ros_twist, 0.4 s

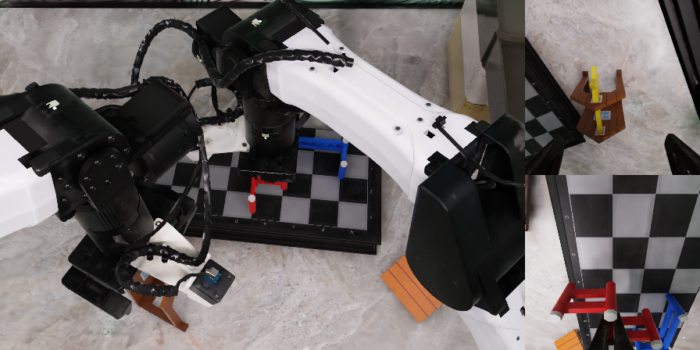R 339 -12 104, 0 -1 -100, 100 -9 0, 5. L 189 121 154, -4 -7 -100, -87 49 0, 91. Camera -24 -11 731, 50 1 -87, 1 -100 -1

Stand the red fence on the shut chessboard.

right_twist: {linear: {x: -0.001, y: -0.002, z: -0.046}, angular: {x: 0.00, y: -0.01, z: -0.01}}
right_gripper: {position: 0.000}
left_twist: {linear: {x: 0.000, y: 0.000, z: 0.002}, angular: {x: 0.00, y: 0.00, z: 0.01}}
left_gripper: {position: 0.092}
